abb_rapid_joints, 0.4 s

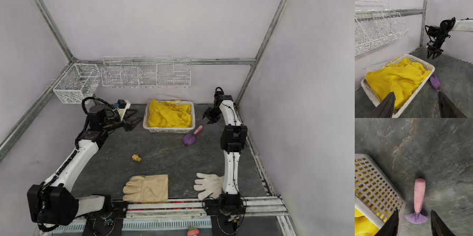R joints -3 138 133 -78 -21 37, 502 -265 96, 15 35 -92, -60 -71 -37, 42. L joints -6 75 62 -3 47 10, 371 139 314, 57 -80 -19, -81 -58 2, 59. Camera -111 -43 879, 63 -3 -77, -3 -100 1
T_ROB_R: MoveAbsJ [-3.0,138.1,133.5,-77.5,-20.9,37.3], vmax, fine, tool0;
T_ROB_R: g_MoveTo 42.2;
T_ROB_L: MoveAbsJ [-6.2,74.7,62.0,-2.6,46.8,10.2], vmax, fine, tool0;
T_ROB_L: g_MoveTo 59.3;

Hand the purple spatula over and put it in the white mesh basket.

T_ROB_R: MoveAbsJ [-3.3,138.9,133.7,-80.5,-21.7,37.7], vmax, fine, tool0;
T_ROB_R: g_MoveTo 41.5;
T_ROB_L: MoveAbsJ [-6.2,74.8,62.2,-2.2,46.9,10.3], vmax, fine, tool0;
T_ROB_L: g_MoveTo 58.8;
